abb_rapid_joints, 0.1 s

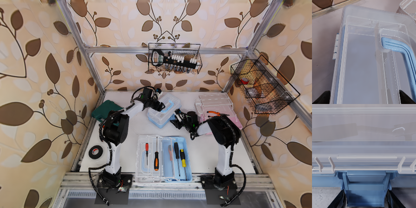R joints 21 118 47 42 -24 -13, 422 -69 29, 60 67 -44, 75 -67 0, 47. L joints -22 119 92 -19 23 5, 490 39 122, 45 -60 -67, -65 -73 21, 80. Camera -130 60 882, 64 1 -77, 1 -100 0
T_ROB_R: MoveAbsJ [20.8,117.8,46.8,42.3,-24.4,-12.7], vmax, fine, tool0;
T_ROB_R: g_MoveTo 47.1;
T_ROB_L: MoveAbsJ [-22.0,119.3,92.0,-19.1,23.2,5.4], vmax, fine, tool0;
T_ROB_L: g_MoveTo 79.5;

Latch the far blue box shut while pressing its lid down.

T_ROB_R: MoveAbsJ [21.2,111.7,50.6,23.3,-21.5,-15.7], vmax, fine, tool0;
T_ROB_R: g_MoveTo 44.5;
T_ROB_L: MoveAbsJ [-22.0,120.6,90.9,-21.5,21.3,5.4], vmax, fine, tool0;
T_ROB_L: g_MoveTo 63.6;
